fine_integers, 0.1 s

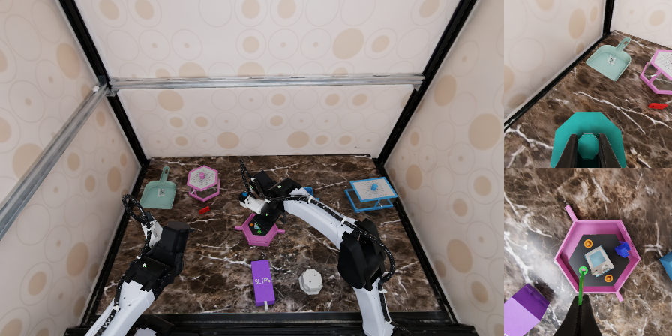R 350 17 111, 14 22 -96, 83 -56 -1, 2. L 256 342 192, 68 53 -50, 61 -79 -1, 18. Camera -109 38 907, 67 2 -74, 2 -100 -1
35045,1670,11116,-26374,-14041,-3512,191,25574,34178,19199,-23447,-7853,-13423,1784

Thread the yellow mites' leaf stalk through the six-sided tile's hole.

35150,1581,10507,-26510,-13917,-3343,0,25570,34163,19184,-23459,-7838,-13410,0
